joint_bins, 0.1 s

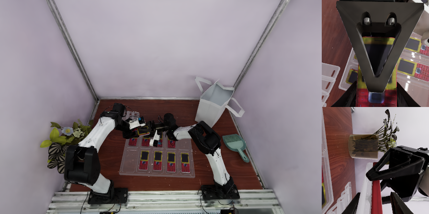R joints 39 129 72 57 -63 -91, 314 139 156, -20 98 -1, -2 1 100, 41. L joints -8 89 70 -55 31 65, 309 166 157, 14 -55 -82, -98 -21 -3, 52. Camera -127 56 903, 65 -5 -76, -4 -100 3

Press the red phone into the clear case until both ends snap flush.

128 129 128 128 127 128 63 128 128 127 128 129 128 31
